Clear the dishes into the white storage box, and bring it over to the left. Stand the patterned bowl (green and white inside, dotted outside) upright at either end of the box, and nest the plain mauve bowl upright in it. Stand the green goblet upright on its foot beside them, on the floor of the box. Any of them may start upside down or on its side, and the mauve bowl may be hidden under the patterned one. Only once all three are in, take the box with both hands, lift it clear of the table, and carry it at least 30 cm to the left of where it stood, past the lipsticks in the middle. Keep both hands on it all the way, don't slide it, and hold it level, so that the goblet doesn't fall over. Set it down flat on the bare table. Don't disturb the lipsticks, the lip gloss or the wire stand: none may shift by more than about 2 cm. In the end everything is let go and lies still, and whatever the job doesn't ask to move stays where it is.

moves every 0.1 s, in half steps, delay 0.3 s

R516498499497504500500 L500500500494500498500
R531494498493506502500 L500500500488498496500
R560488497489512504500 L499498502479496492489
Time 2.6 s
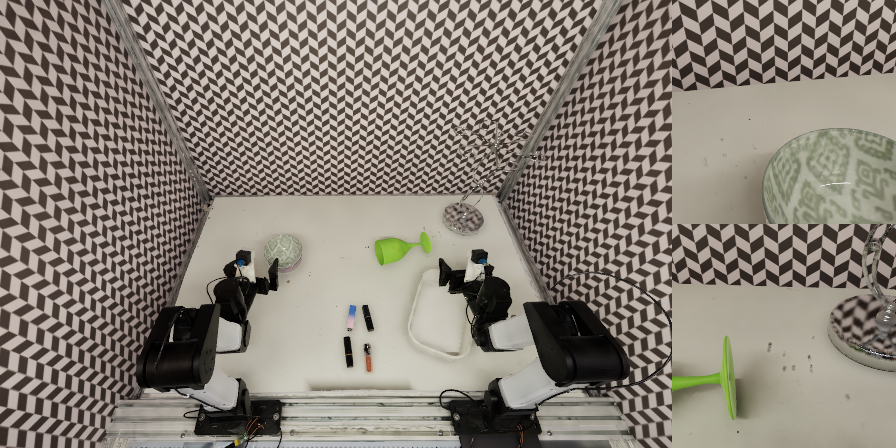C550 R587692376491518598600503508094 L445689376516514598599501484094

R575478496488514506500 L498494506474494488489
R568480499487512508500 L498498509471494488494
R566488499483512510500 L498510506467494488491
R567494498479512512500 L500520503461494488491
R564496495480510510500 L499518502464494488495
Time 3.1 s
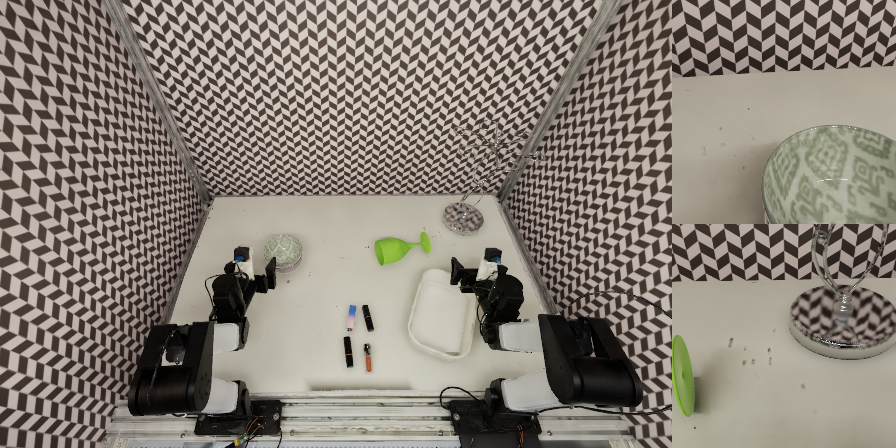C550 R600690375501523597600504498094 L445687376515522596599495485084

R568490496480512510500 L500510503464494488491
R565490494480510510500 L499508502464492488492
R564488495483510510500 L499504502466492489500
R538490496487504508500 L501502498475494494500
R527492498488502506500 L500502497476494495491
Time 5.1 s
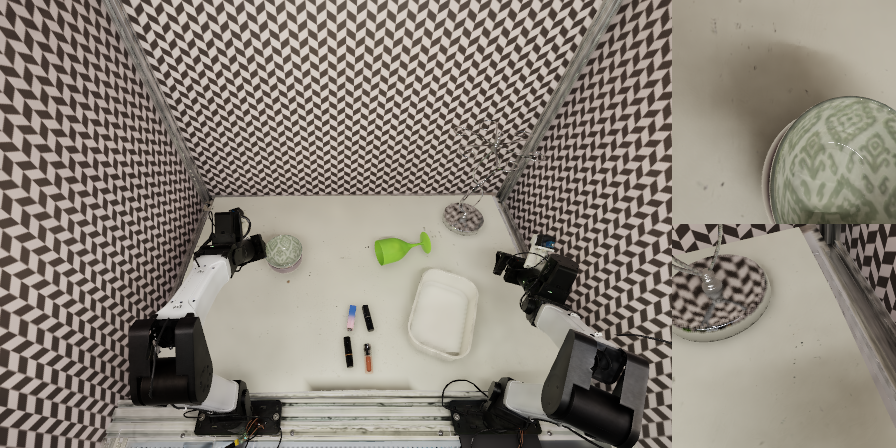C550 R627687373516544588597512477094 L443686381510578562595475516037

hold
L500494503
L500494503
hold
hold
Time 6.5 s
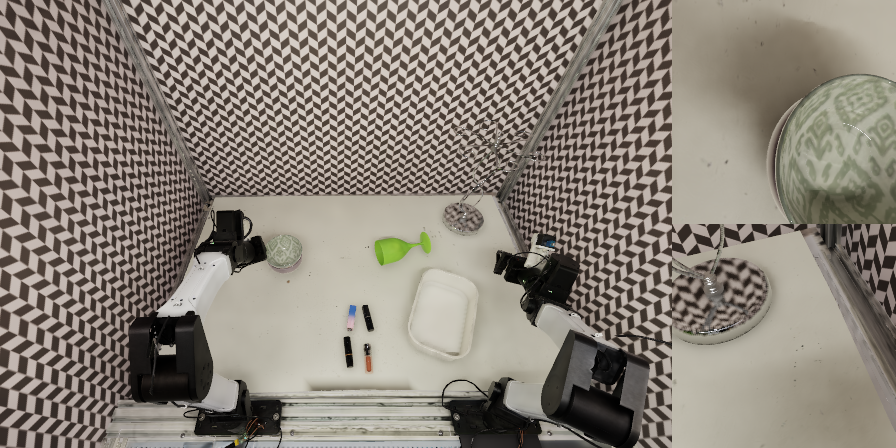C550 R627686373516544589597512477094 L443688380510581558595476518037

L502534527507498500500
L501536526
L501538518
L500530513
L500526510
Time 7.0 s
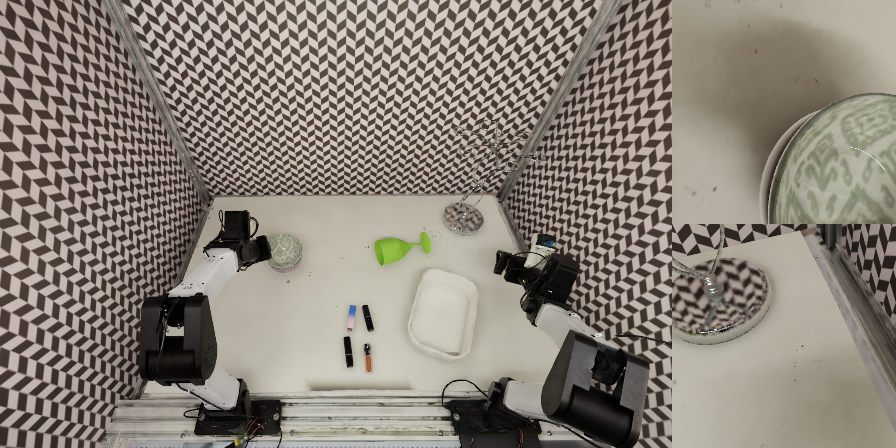C550 R627686373516544589597512477094 L444694385510581558595476518037

L501524508
L501526508
L502526507
L501524508
L500520507
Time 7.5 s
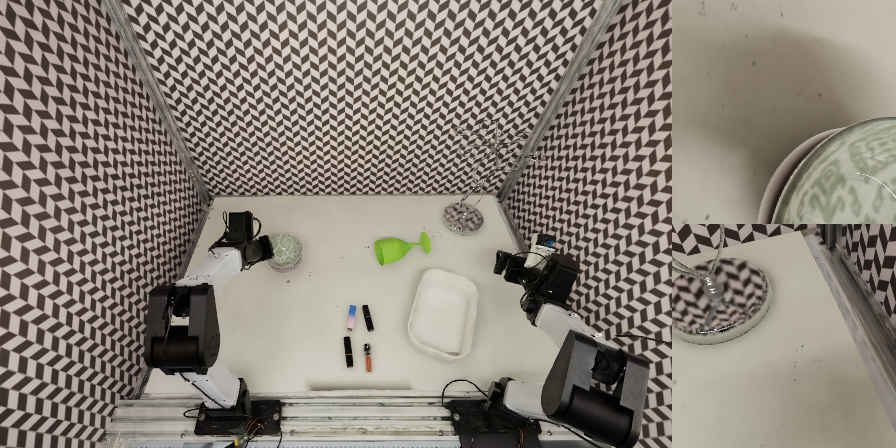C550 R627686373516544589597512477094 L445699389510580559595475518037

L499514504
L499508502
L500506500
L500506500
L500506500
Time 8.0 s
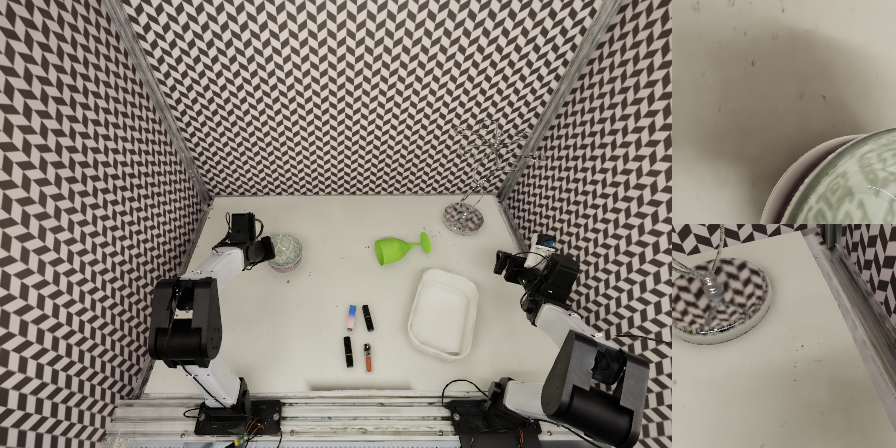C550 R627686373516544589597512477094 L445701390510581558595476518037

L500508497
L499510494
L499510494
L500506497
hold
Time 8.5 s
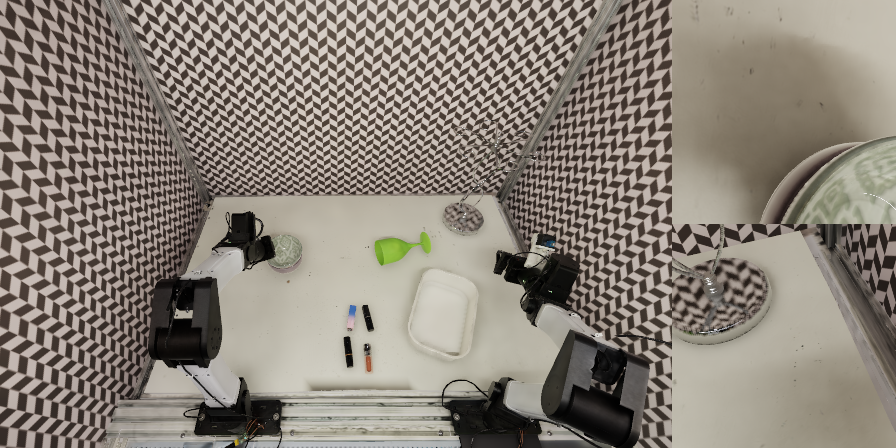C550 R627686373516544589597512477094 L445701391510580560595475518037

hold
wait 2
L500500500500500500464
L500500500500500500464
L500500500500500500485
L500498500500502500494
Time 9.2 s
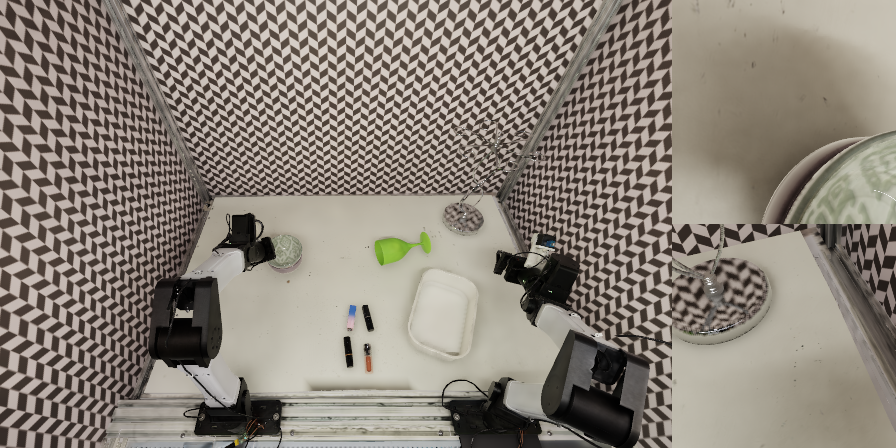C550 R627686373516544589597512477094 L445702390510580559595475518016

L500494500500502500494
L500496500500502500494
L500496500
L500496500
L500496500
L500496500
L500496500
L500496500
L500496500
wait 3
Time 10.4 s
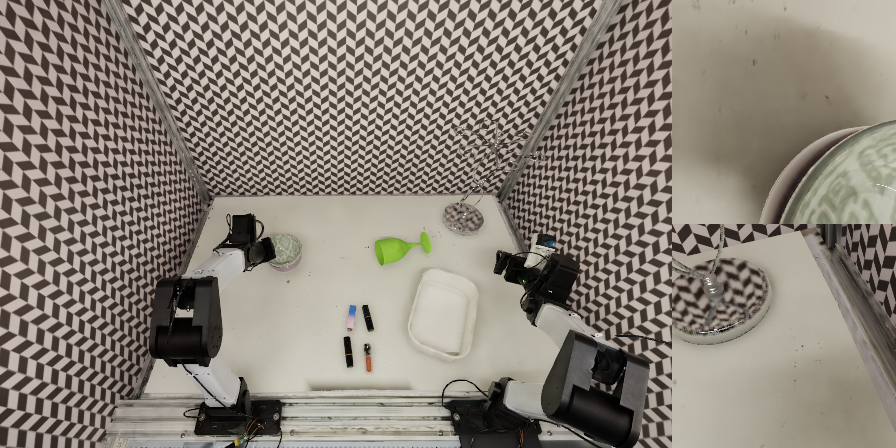C550 R627686373516544589597512477094 L445703390509581559595476518007

hold
hold
hold
hold
hold
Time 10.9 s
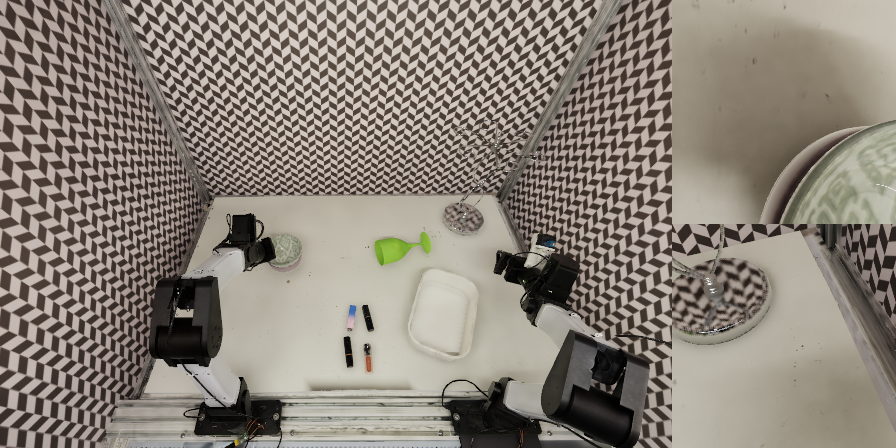C550 R627686373516544589597512477094 L445702390509581558595476518007

hold
L502482501
L502466501
L500436503
L500404507506498499494
L500380510508498499494
L500372510511498498494
L517392498508504499494
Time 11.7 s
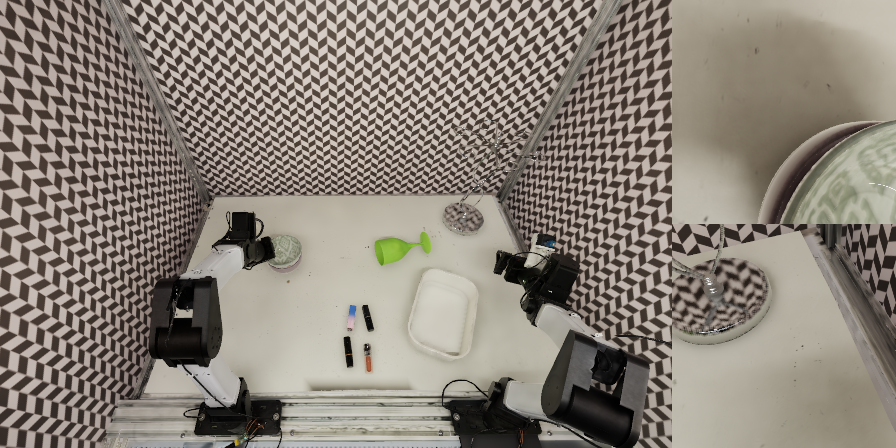C550 R627686373516544589597512477094 L445699389509583554596477519007

L534416485503510500494
L559450472500520500494
L580468467501526498494
L585476466502530497494
L588476469505530496494
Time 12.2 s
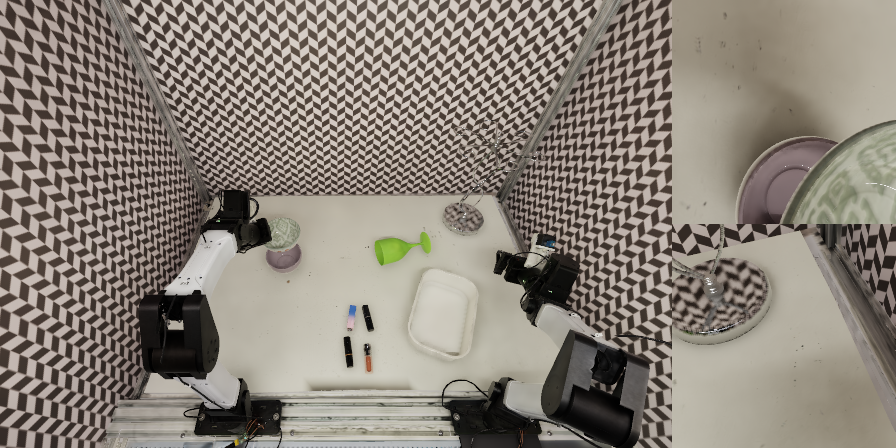C550 R627686373516544589597512477094 L448680389511582557596477514007

L588480469505530496494
L591482468505532496494
L564488478504522495494
L562486477504522495494
L568484476504524495494
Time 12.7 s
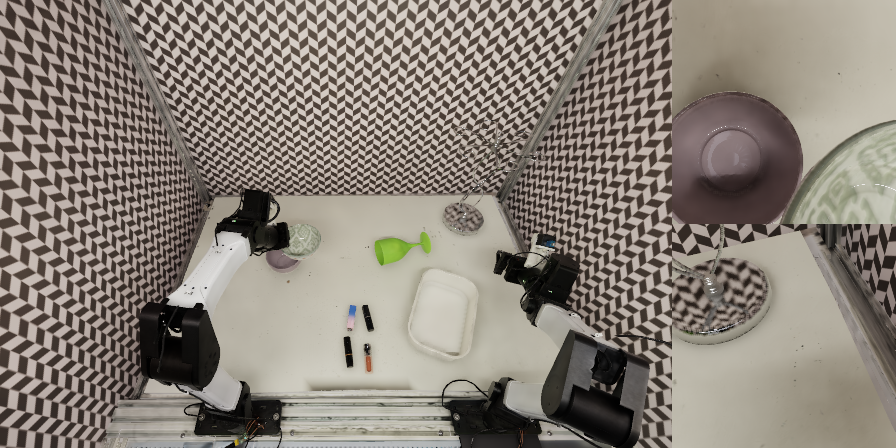C550 R627686373516544589597512477094 L465677382521582552597478495007

L582478471505528496494
L568476479506522495494
L569470482508522493494
L570464483509524492494
L584458481509528492494
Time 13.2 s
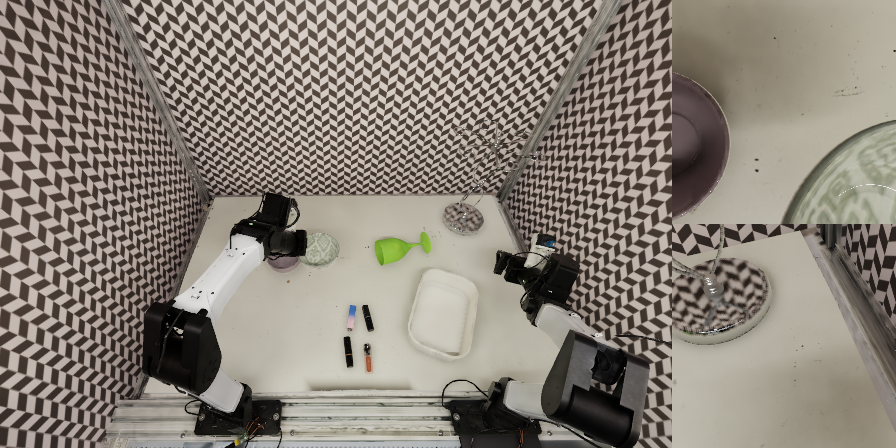C550 R627686373516544589597512477094 L479678376529584546596478480007

L570462487509522492494
L571466486509524492494
L575474484505524494494
L587476478505528494494
L574480485503522492494
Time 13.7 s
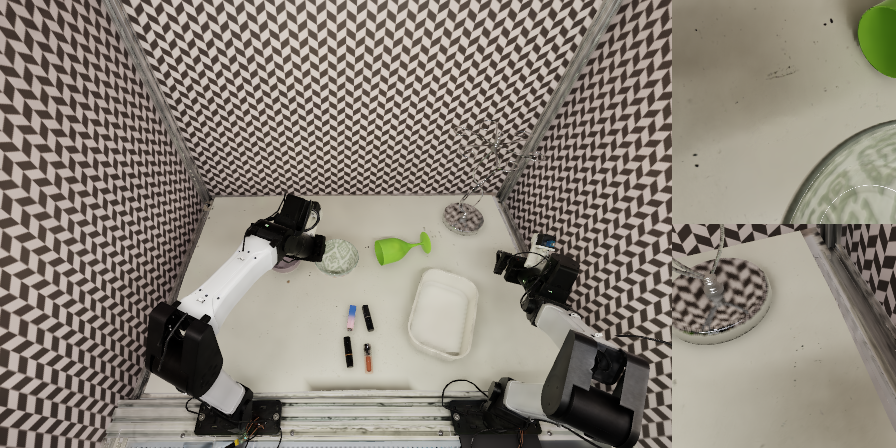C550 R627686373516544589597512477094 L491674371536583542592478466007

L574488485502522494494
L575490484501524496494
L590488480502528494494
L574488485502524494494
L573490482500524493494
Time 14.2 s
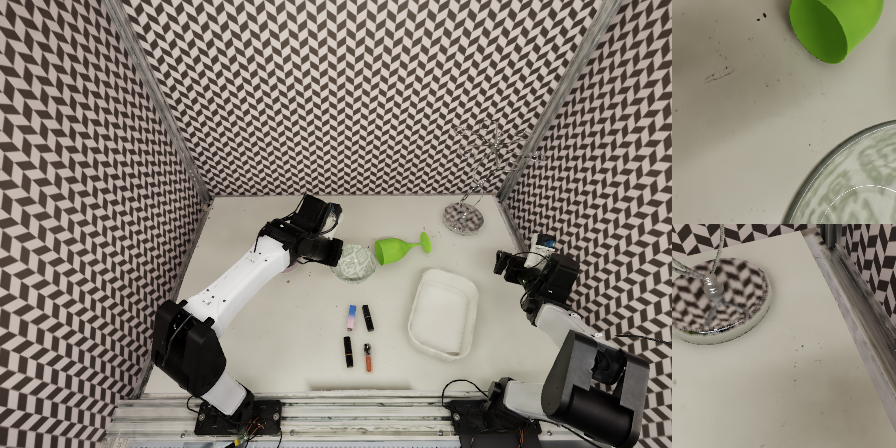C550 R627686373516544589597512477094 L503672366542583537586478453007

L576492482500524493494
L592492477502528494494
L576494479500524493494
L577496478500524493494
L578498479500526493494
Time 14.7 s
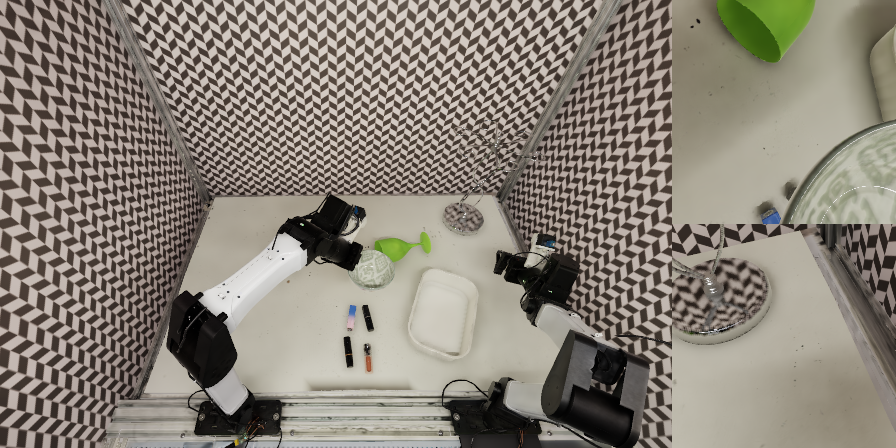C550 R627686373516544589597512477094 L517671361547583530577478440007

L592498477500530493494
L576498479500524493494
L576502475499524492494
L576504475499526492494
L593506472500530493494
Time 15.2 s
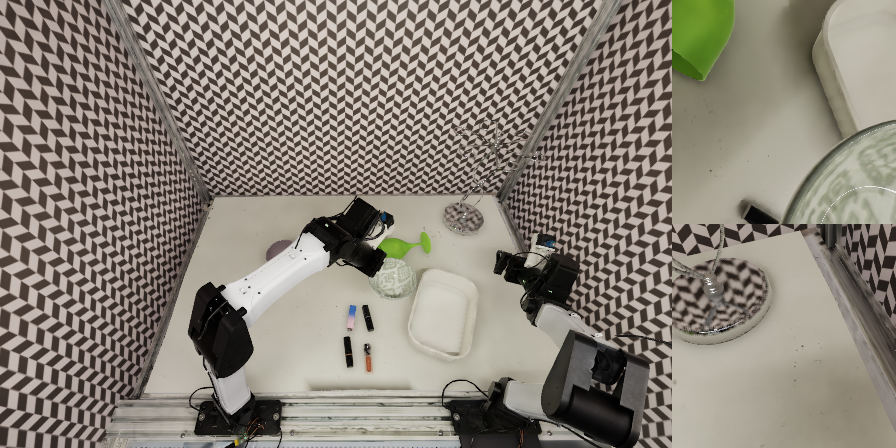C550 R627686373516544589597512477094 L531671356552583522566478428007

L577506478499524492494
L576512472499526492494
L576514472498526493494
L592516471499530492494
L575514476499524492494
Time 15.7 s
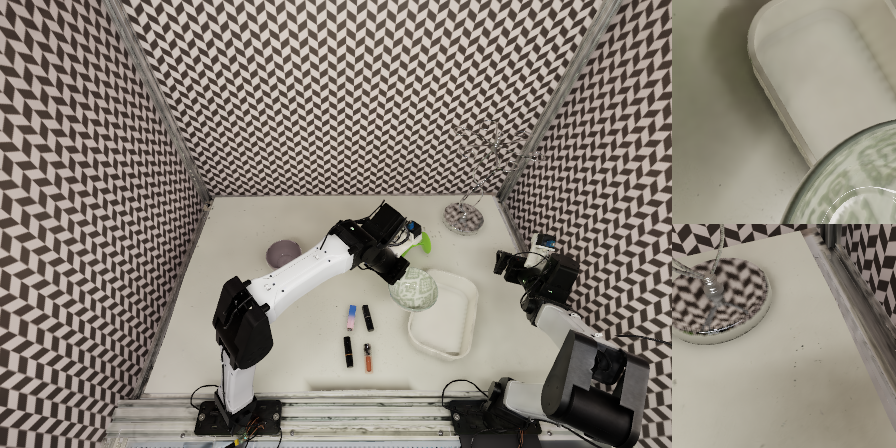C550 R627686373516544589597512477094 L543673351554583513554477419007

L573520470498526493494
L570522473498524493494
L576520475499524492494
L572522471496524492494
L560522473496522492494
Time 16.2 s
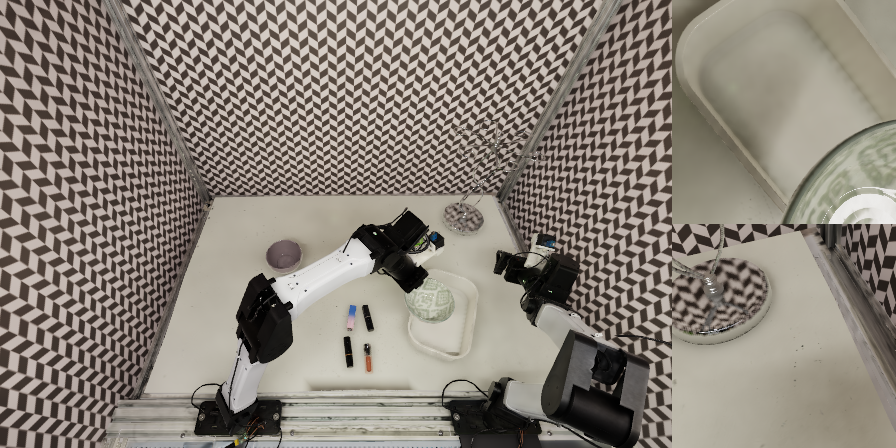C550 R627686373516544589597512477094 L555677347556583506543478412007

L551516478496518492494
L542514481496514492494
L539512484496512492494
L538510483496512492494
L536510485498512493494
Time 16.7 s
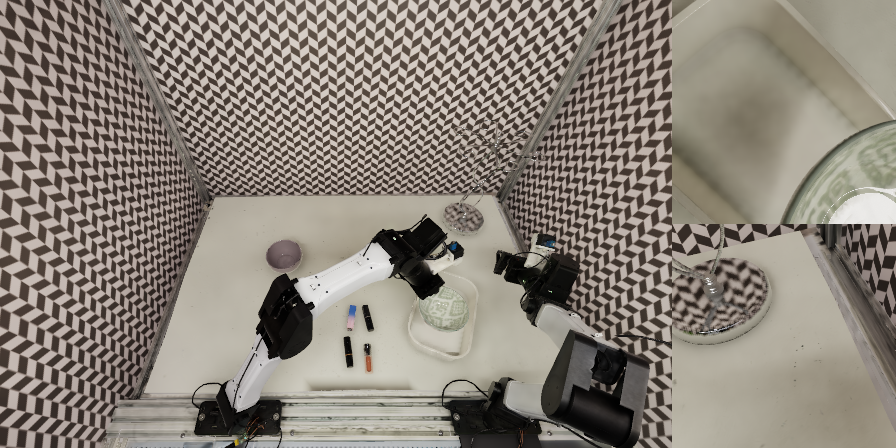C550 R627686373516544589597512477094 L564681344557582500533477408007

L535510484498510493494
L532512484495510494494
L531510486495510494494
L527508488495508494494
L523504490496506495494
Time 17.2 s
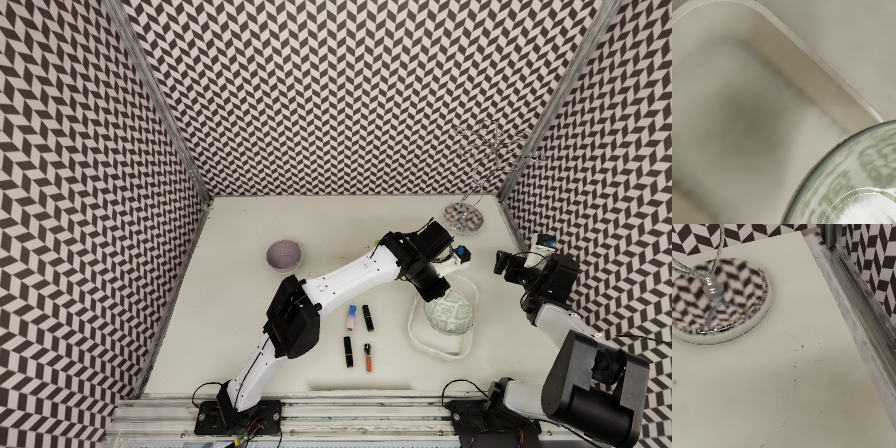C550 R627686373516544589597512477094 L567683342557582498529477407007

L518504489496506495494
L518502489495506494494
L517504490495504494494
L517504490495504494494
L516504492496504495494
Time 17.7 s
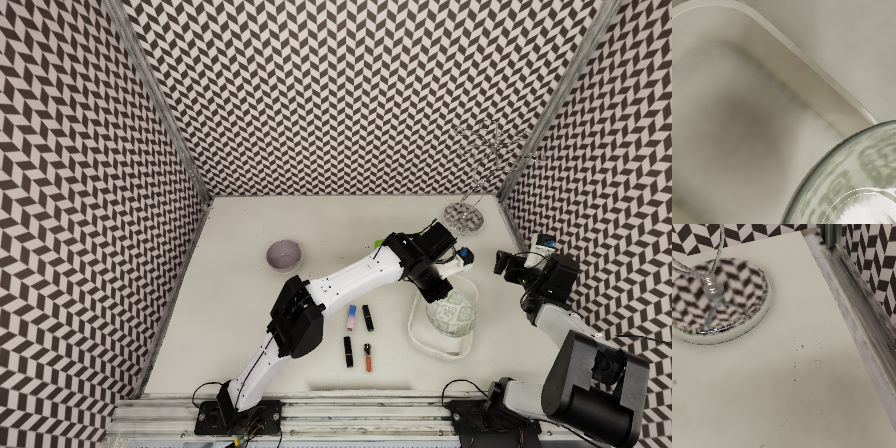C550 R627686373516544589597512477094 L568683342557582497527477406007

L515502496499502494494
L511498498
L508494503
L503496502
hold
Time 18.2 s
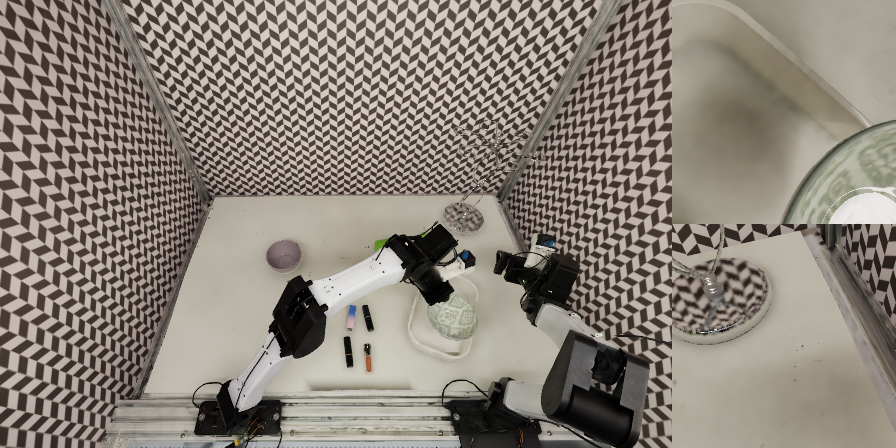C550 R627686373516544589597512477094 L570684340558581494525475406007

hold
L496500499
L496502499
L496502499
L496502499
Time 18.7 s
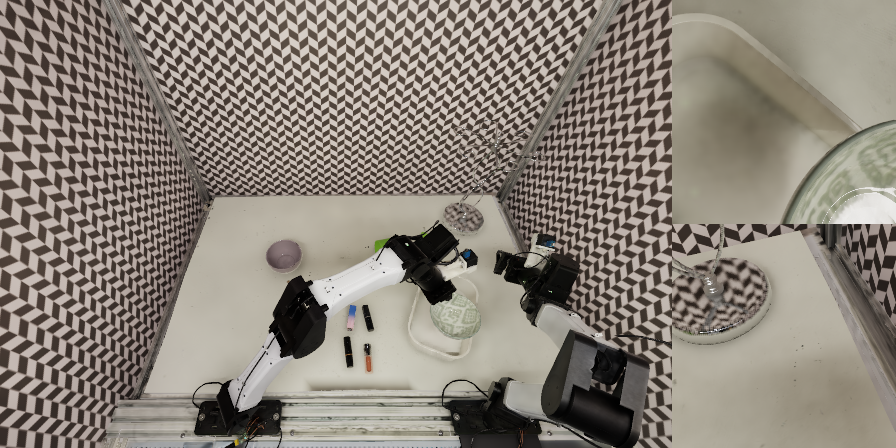C550 R627686373516544589597512477094 L571684341560580494524475406007

L496500499
L497498500
L497496500
L497496500
L497496500
L499494502
L499492502
L499492502
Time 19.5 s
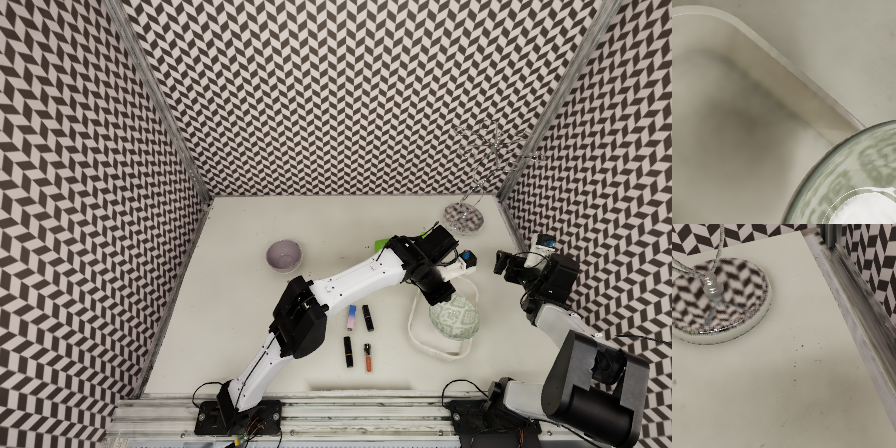C550 R627686373516544589597512477094 L571685340559581494525475406007

L499500502504512498494
L498506503507522498494
L501522508508526496494
L505540514508528496494
L507562518505518496494
L508584519502510497494
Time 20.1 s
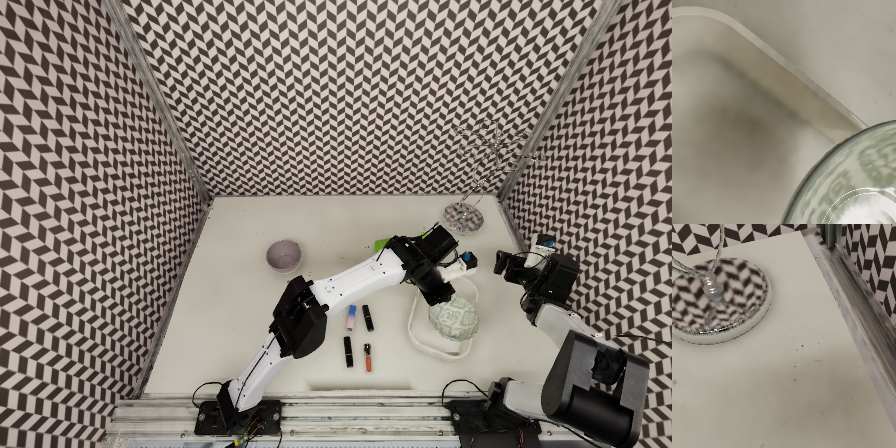C550 R627686373516544589597512477094 L571685340559580492519477404007

L506600512
L505592506
L507572508
L510552510500504497494
L507546508
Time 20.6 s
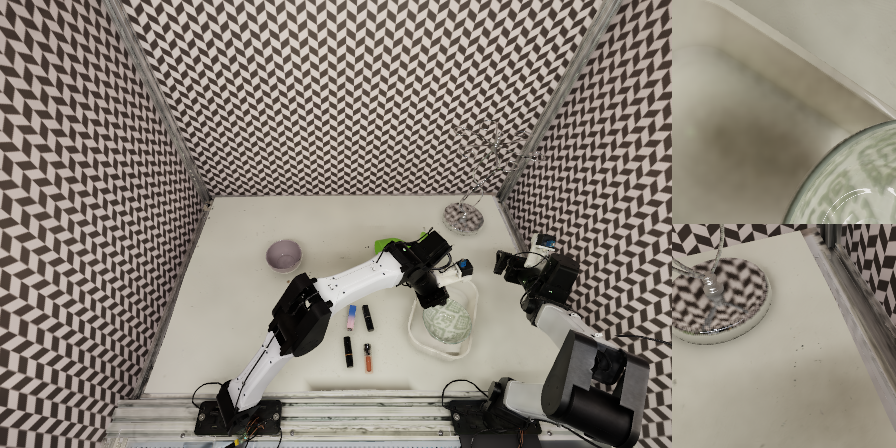C550 R627686373516544589597512477094 L570695341559580491513479403007

L504544505497502500494
L499550502495502504494
L493552500494502505494
L493552500494502505494
L491556498492502507494
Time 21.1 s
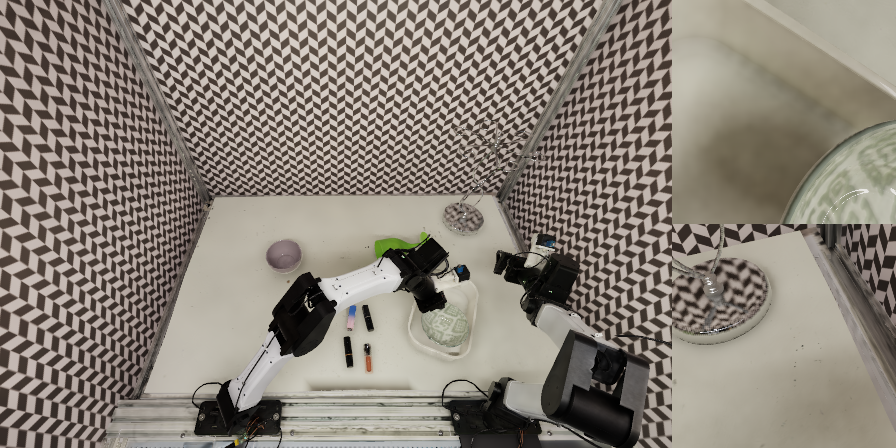C550 R627686373516544589597512477094 L570699341560579491513480403007

L493552500492502507494
L496546502494502505494
L496544502494502505494
L496542502495502504494
L497540500495502504494
